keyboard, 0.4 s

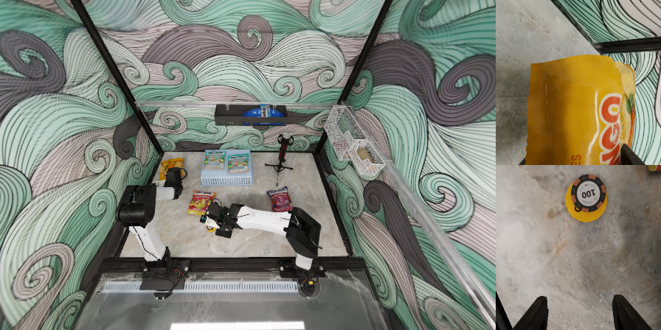R -107 800 276, -27 95 16, 19 -11 98, 49. L -445 815 586, -50 46 73, -13 -88 47, 52. Camera 894, 1 77 64, 100 -1 0

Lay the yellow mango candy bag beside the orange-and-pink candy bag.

R> x1 L> d13 r37 s8 i4 e11 x41
